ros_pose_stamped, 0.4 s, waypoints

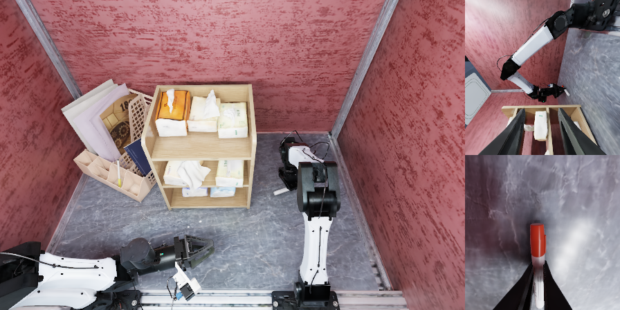R 425 -324 14, 3 -16 -99, -93 -36 3, 16. L 111 -18 196, 25 -97 -1, -1 1 -100, 50. Camera -139 -87 905, 64 1 -77, 1 -100 0
right_pose: {position: {x: 0.4254, y: -0.3245, z: 0.0141}, orientation: {x: 0.823, y: -0.562, z: 0.059, w: 0.056}}
right_gripper: {position: 0.0158}
left_pose: {position: {x: 0.1106, y: -0.0180, z: 0.1959}, orientation: {x: -0.094, y: 0.705, z: -0.697, w: 0.086}}
left_gripper: {position: 0.0496}

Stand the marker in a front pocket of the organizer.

right_pose: {position: {x: 0.3772, y: -0.3140, z: 0.0885}, orientation: {x: 0.860, y: -0.504, z: 0.068, w: 0.038}}
right_gripper: {position: 0.0118}
left_pose: {position: {x: 0.1097, y: -0.0178, z: 0.1939}, orientation: {x: -0.090, y: 0.707, z: -0.696, w: 0.088}}
left_gripper: {position: 0.0500}
